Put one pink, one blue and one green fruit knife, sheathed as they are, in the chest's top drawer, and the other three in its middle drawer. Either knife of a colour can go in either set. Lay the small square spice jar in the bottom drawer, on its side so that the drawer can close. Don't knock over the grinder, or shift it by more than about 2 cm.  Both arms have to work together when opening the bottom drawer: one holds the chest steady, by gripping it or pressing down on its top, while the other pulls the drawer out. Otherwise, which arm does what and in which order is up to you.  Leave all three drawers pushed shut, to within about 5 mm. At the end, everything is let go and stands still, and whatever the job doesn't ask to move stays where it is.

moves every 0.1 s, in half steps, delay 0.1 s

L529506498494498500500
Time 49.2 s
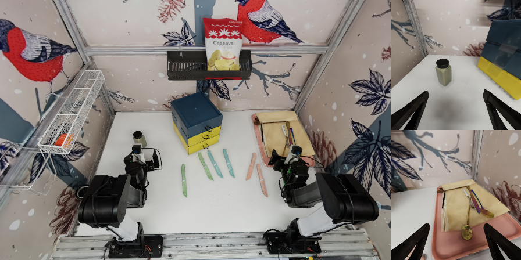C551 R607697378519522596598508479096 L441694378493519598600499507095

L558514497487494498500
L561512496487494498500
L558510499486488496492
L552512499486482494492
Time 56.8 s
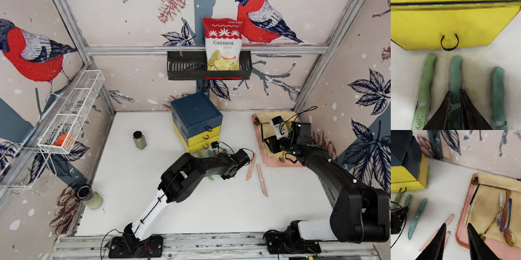C551 R587683387474566570594500535039 L526722381475572565593499537018

R493488504 L493524492492502502482
R495490504 L497512489492500502490
R497494503 L497502484495500504490
L504480478497500503490
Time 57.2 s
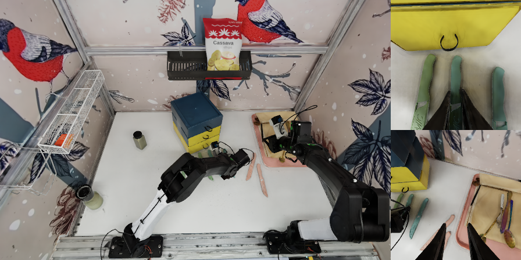C551 R586682387473565571593500536039 L526722381475572565593499537018

L508458471499500504490
L517454447
L530450426
L543444412501500498490
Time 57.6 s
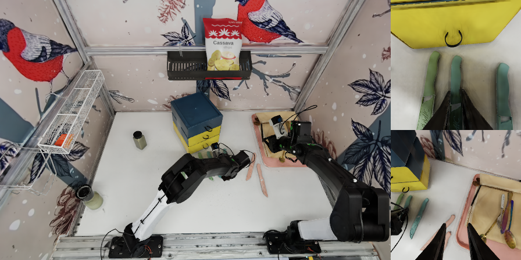C551 R586682387473566570593500536039 L526722376472572563593504537018

L534444433503500495490
L531444436503498491490
L531444435503496489490
L536442425505494488490
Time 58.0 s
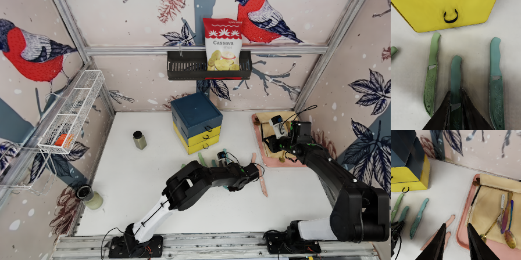C551 R586682387473566570593500536039 L530722364471573562593507535018

L534442438505496488490
L538446432504496486490
L533454430503496489490
L534460419503494489490
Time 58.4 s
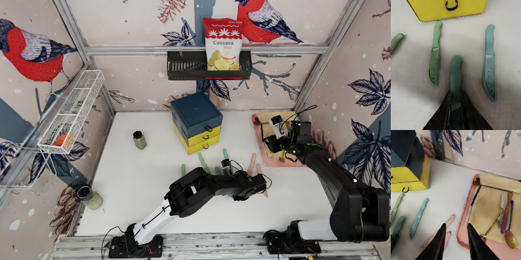C551 R586682387473566570593500536039 L534720353472573562594506535018

L529462437503496489490
L522490448502496491490
L512514463500494494490
L506524477501494496490
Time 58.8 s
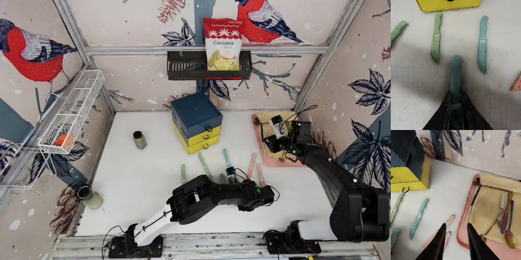C551 R586682387473566570593500536039 L539720344475574563594502535018

L504528484
L505512490
L505512488
L505510488499500498521
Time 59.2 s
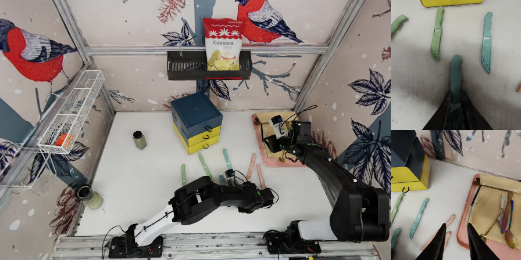C551 R586682387473565570593500536039 L539722344474573563593502537018

L504510486498500499521
L502510487498500499517
L504510486
L504512486
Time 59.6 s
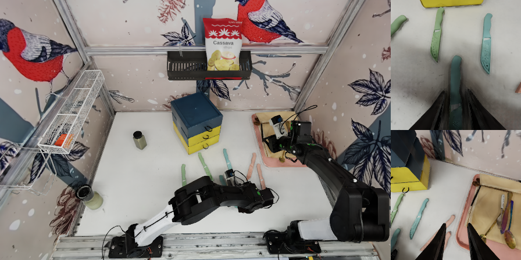C551 R586682388473565571593500536039 L539722345474572564593501537037

L502510487
L502496487
L503482489
L502460501496502501500
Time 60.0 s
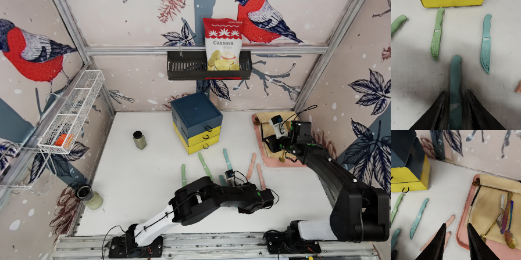C551 R586682388473565571593500536039 L539722344474572564593500537037

L505440515498504501500
L509442545502508501500
L513442578509514502500
L514446596513514500500
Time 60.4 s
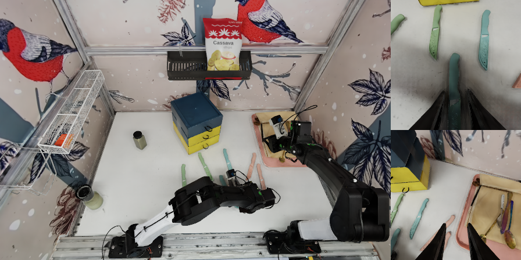C551 R586682388473565571593500536039 L540721345475574562594503533037

L517448612516516499500
L523446612520518498500
L529446604523518499500
L525448584523514499500
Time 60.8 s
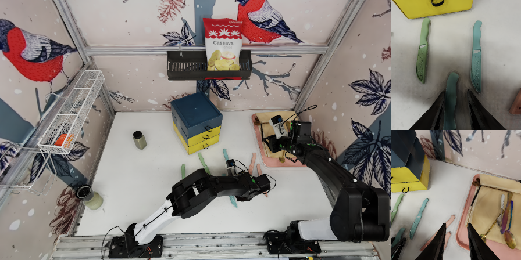C551 R586682388473565571593500536039 L541721358480574565596503527037

L522450575521512500500
L516452568521508500500
L514452567519506501500
L511450564518504499500
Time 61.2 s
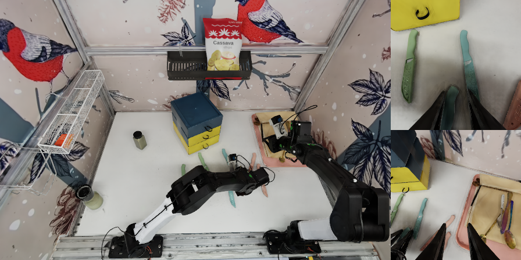C551 R586682388473565571593500536039 L543721365483572568598503521037

L509450558518504499500
L507450552518502499500
L507452550518502499500
L507452550518500499500
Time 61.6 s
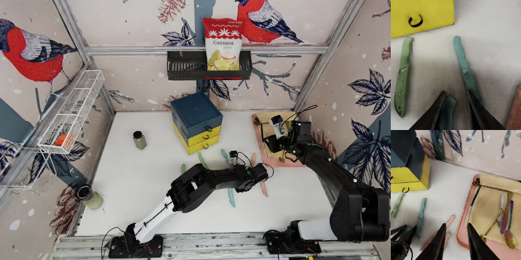C551 R586682388473565571593500536039 L544721368485571569598504518037

L505452551518500499500
L504450547518498497500
L502448541518498497500
L502450535516496497500
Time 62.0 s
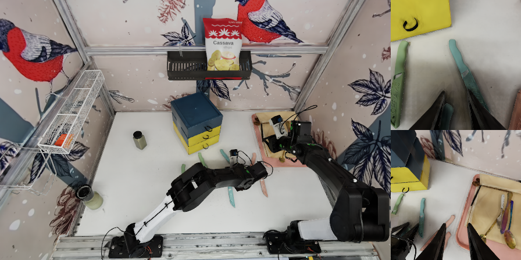C551 R586682388473565571593500536039 L544721371486570570599504516037

L501450533516496497500
L499450532516496497500
L499450532516496497500
L498454528514496498500
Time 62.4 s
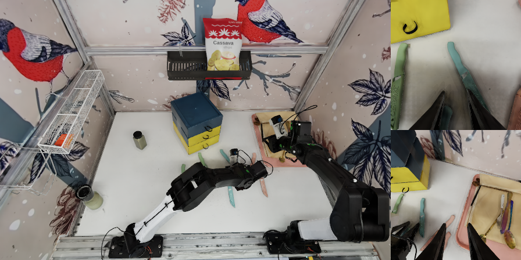C551 R586682388473565571593500536039 L544720372486569571599504516037

L500460521510496497500
L501470510507498496500
L502480501
L499488498
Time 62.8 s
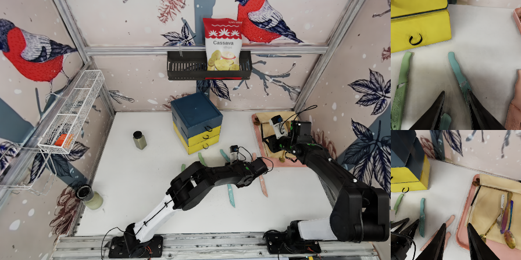C551 R586682388473565571593500536039 L544717375485565574598502518037

L501490498
L501490498
L499494496
L499500496
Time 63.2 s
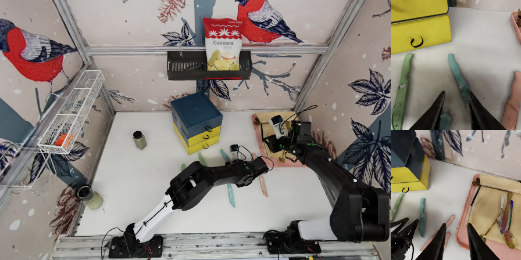C551 R586682388473565571593500536039 L545715375486565575598501518037

L499506496
L499508496
L499508498
L499506498
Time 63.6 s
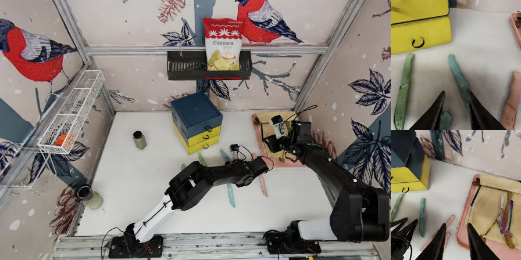C551 R586682388473565571593500536039 L544715375486565575598501518037

hold
L502504499
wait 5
L473494493
L444486487498502501500
L440480487
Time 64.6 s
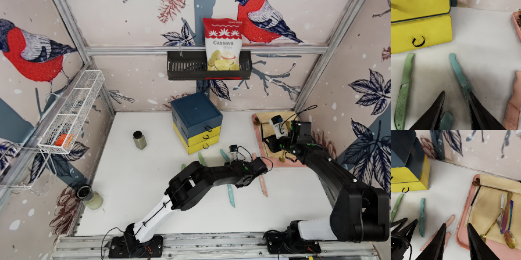C551 R586682388473565571593500536039 L540716373484566574598504517037

R482514497498498501500 L440462495
R466530491500494500500 L442458501504504493500
R452546487498492501500 L427466493503504495500
R467542489 L449474496503504497500
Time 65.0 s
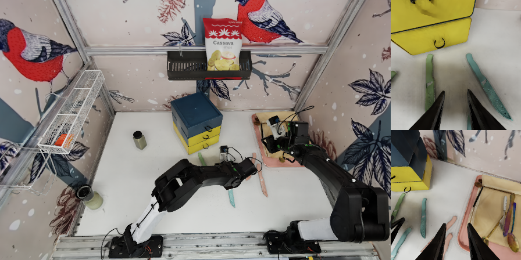C551 R581685386470566569592499540039 L528712370485566573599504517037

R467538493501498502500 L454474499503504495500
R459538496502496501500 L449474496503506495500
R445552491501494502500 L426474489501506498500
R461540495 L446474495
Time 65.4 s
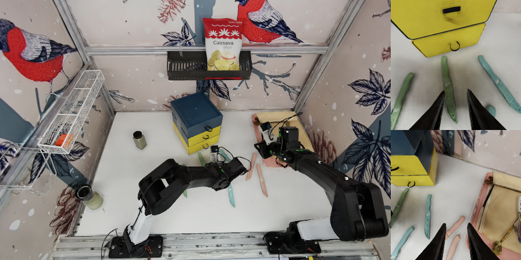C551 R573692384467567567589500545039 L517709368486566574599504515037

R463538496503498503500 L451472498503504495500
R461536497505498503500 L448476495503506495500
R448550493503494503500 L426478489
R460538493 L446480495
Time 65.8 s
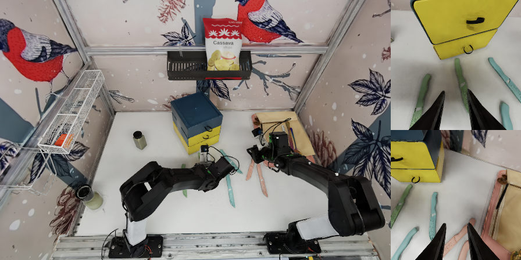C551 R566699382464567565587500549039 L506705366488566574599503514037

R463536496502498501500 L453476497
R458534498505498503500 L448480493499506498500
R446546493503494503500 L425480487498506501500
R460540493 L446482493
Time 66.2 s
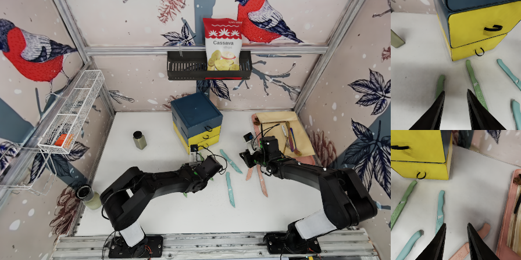C551 R558706381461567563585500553039 L496701365489566574599502513037

R467534495503498503500 L450480494502508499500
R466526500505500503500 L449486490500508500500
R463532494503498503500 L436486488498508501500
R467532493501498502500 L448482493500506500500
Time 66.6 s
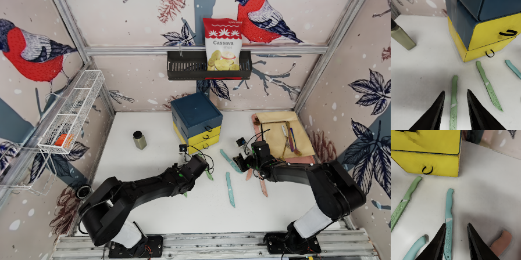C551 R551712379458566562583500556039 L485698363490565575599501512037

R485518498 L462486492500508500500
R496506501 L471496492498508501500
L473500493496506501500
R504504499 L478498496498506501500
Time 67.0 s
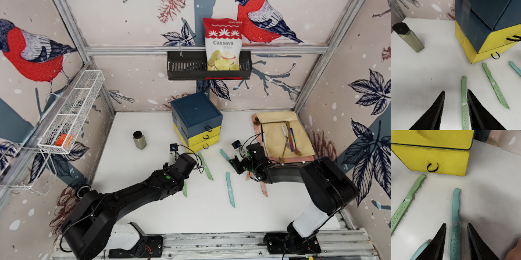C551 R549714379457566562582500557039 L479695362492565576599500511037

R503506497 L482500495496506501500
R505506496 L483504493496504501500
R503506497 L484502494
R501504498 L484504494
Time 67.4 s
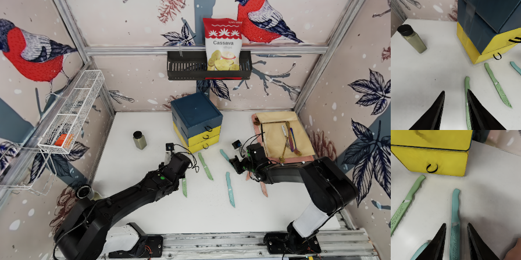C551 R549714379457566562583500556039 L476693361493565576600500510037

L484504494
L490504495
L495506497
L499508498
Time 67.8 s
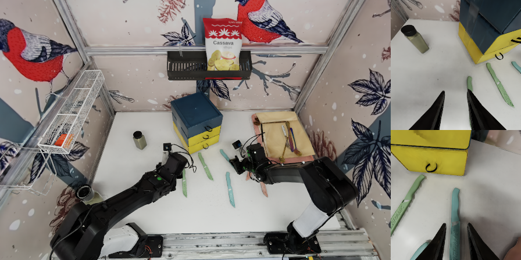C551 R549714379458566562583500556039 L474693361493565576600500509037

L498508499
L498508499
L498506499
L499506498
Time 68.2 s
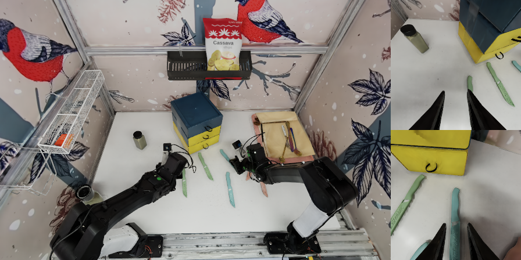C551 R549714379458566562583500556039 L474693361493565575600500509037

hold
hold
hold
hold
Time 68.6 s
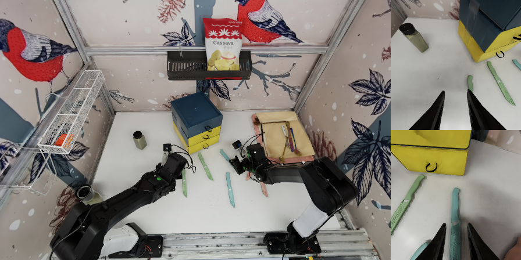C551 R549714379458566562583500556039 L474694361493566575600500509037

hold
R495506506 L506496507504506507500
R489512512500498500500 L513492509508510514500
R482524522502496499500 L524488516516518525500
R473522535504494501500 L530482524522522533500
R474516537507496502500 L536478529528526538500
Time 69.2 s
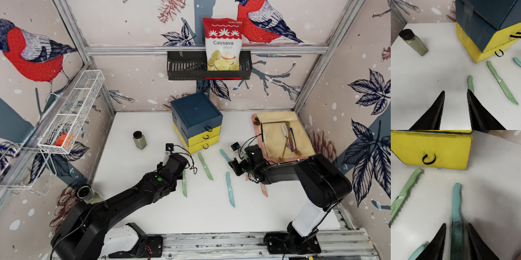C551 R548721379459569559583501556039 L476694362493563578600509501037

R477510534509496503500 L537472533531526541500
R485514521507498504500 L539466534533526540500
R491522513 L540462536535528542500
R497522503 L542460535535528540500
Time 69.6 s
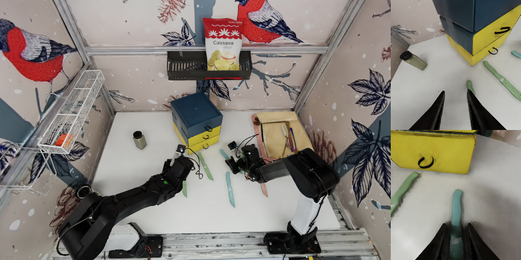C551 R545722384456563563582500557039 L481692365495552585595530488037

R501522496495498497500 L541460534535528540500
R503524491492498494461 L545458532535528540500
R505524490492498494461 L545456532537530539500
R505522490492498494483 L547456532537530539500
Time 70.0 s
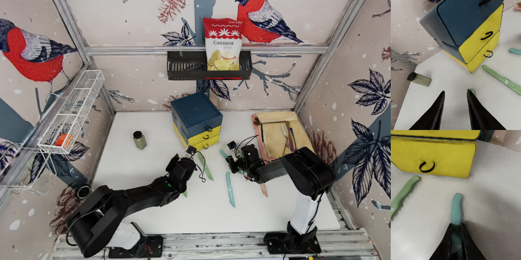C551 R544722385455562564582500558017 L486690370499540592583551479037

R505524490492500494483 L548454529536530537500
R505522490492500494483 L552454528536532537500
R505522490492500494490 L554454528536534535500
R509512487492500494490 L554456528534534536500
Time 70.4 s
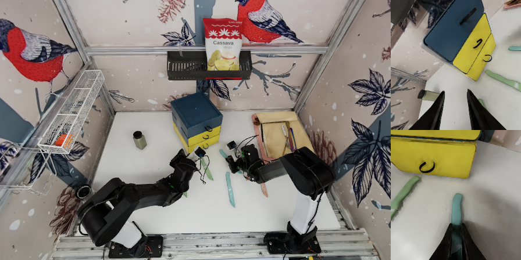C551 R544722385455562564582500558017 L492687374505527596566571476037

R510502484493500496490 L556456525534534536500
R515480479495500497490 L556454525534534536505
R518458476498500499490 L554452528536534535505
R528432481500504500490 L550452527534532531500
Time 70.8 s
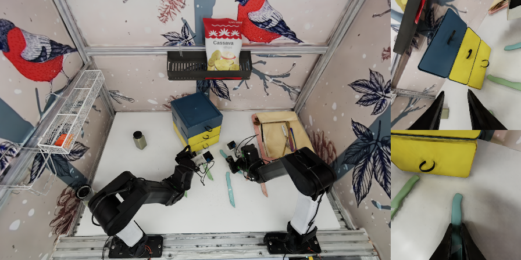C551 R545722383456565562581500558017 L498686377516519597545586475041

R530404497503508503490 L549450525533530526500
R531384514507510504490 L549446523532528522500
R534376523510514505490 L548448521529528519500
R533372528512514505490 L546452522527526519500
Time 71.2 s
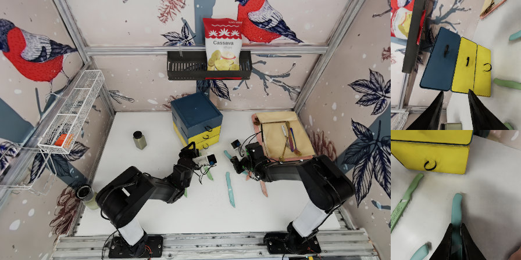C551 R550712381459568561583501555017 L502683380526513596528594480041

R535374525510514505490 L544456520527526519500
R525400520510512505490 L538464514520520513500
R525398520510512505490 L538464514520520513500
R528394517510512505490 L538464516521522515500
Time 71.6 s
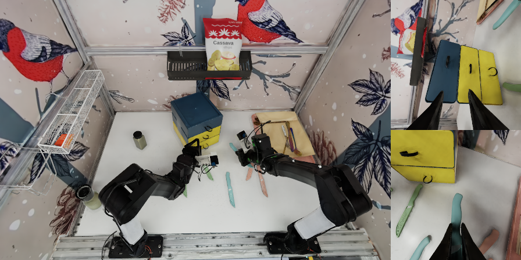C551 R554702382463569562586500551017 L506681381534510593515598484041

R534374523511516507490 L539462520524524518500
R526384524516514510490 L534468515520518513500
R525384522515514508490 L533470511518518511500
R529392514511512507490 L534470511517518509500
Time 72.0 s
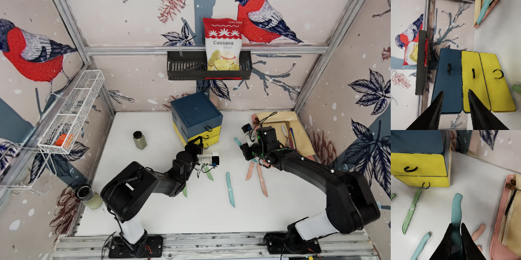C551 R558691384466569564588500547017 L509680383541508591504599490041

R532382517512514507490 L533468513517518509500
R529382519515512508490 L529472512517516507500
R523392514517512507490 L523476508511512503500
R520406511515510508490 L519480507510508499500
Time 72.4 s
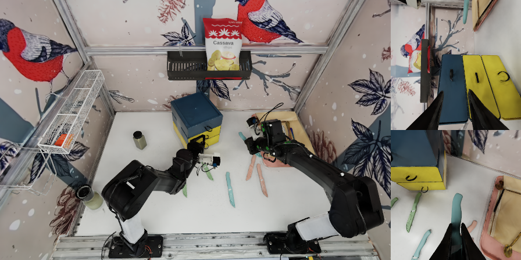C551 R562682385470570564590500543017 L511678385546506589497600495041

R520414511515510508490 L516478506507506496500
R518412511517510507490 L514480506507504496500
R514412512519508509490 L514478506507504494500
R512412513519508509490 L510482505507504494500
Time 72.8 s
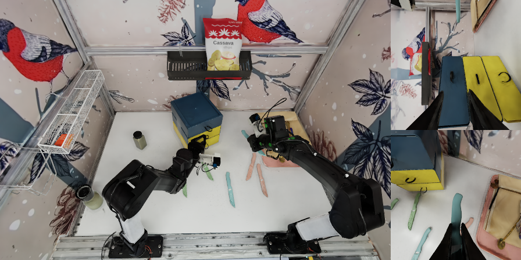C551 R564679385472572563591500541017 L512677385547505588496600496041

R513414515519508509490 L507488502503502495500
R511414516521508508490 L502492501
R511414516521508508490 L501496502
R510422514521506508490
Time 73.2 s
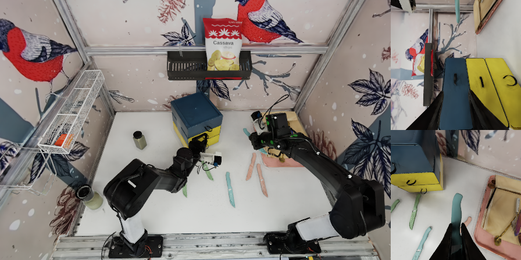C551 R565676385473573563592500539017 L513676385548503587498600498041

R508424514521506508490
R506428513522506510490
R504428513522504510490
R505428515522504510490
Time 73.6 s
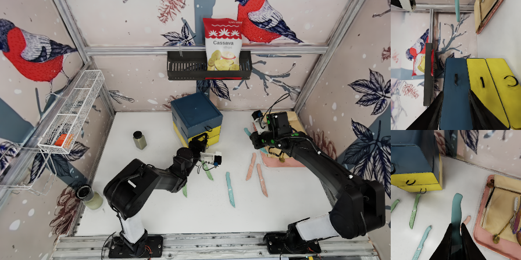C551 R566676385474573563592500539017 L513676385548503587498600498041

R505428515524504510490
R502434514521504508490
R499454511516502506490
R497478511509502503490
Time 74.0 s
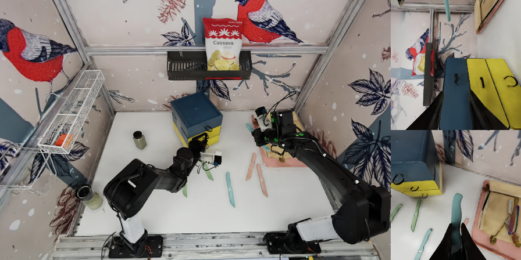C551 R567667386473567569593500537017 L513676385548503587499600498041

R498498507
R499504502
R498506501
R498508501
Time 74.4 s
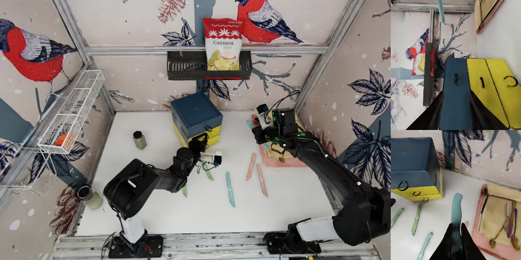C551 R566666387472565571593500536017 L513676385548503587499600498041

R500508500
R499510498
R499510498
R499510498
R500510500
R500508500
R500510500
R499508498
R499506498
R501504498
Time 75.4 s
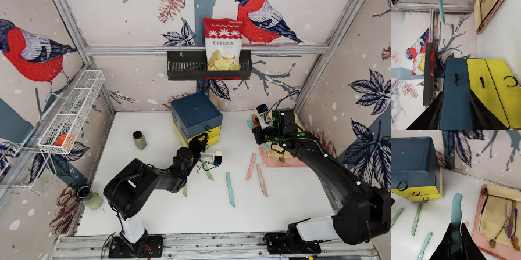C551 R566666387473565571593500536017 L513676385548503587499600498041

R502504499
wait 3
L505500509
L508500519501498502500
L515502535501496502500
L518508547499494502500
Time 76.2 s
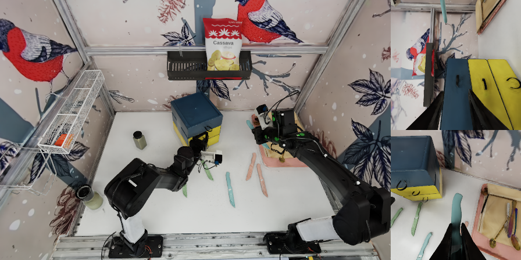C551 R567667387473565571593500536017 L515674388548501588499600499041

L517512551499494502500
L515512552499494502500
L513510542
L513510536
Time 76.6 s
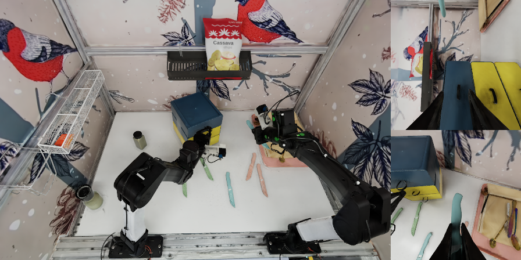C551 R567667387473565571593500536017 L519675396546501589500600499041

L506510521497500503490
L502510512497500503490
L497512505497500503494
L499510502
